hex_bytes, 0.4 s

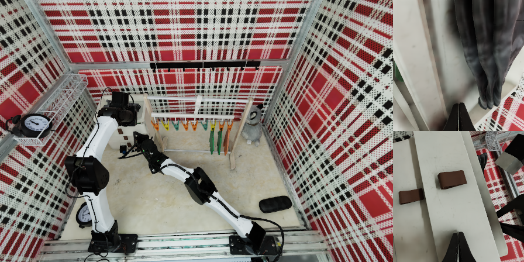R -335 700 607, -62 -8 78, 24 -97 9, 0. L -339 633 671, -2 71 70, 2 -70 71, 0. Camera 885, 0 75 67, 100 0 0

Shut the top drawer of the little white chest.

7DC7FB82880880D811FFF800800800800800800FFF
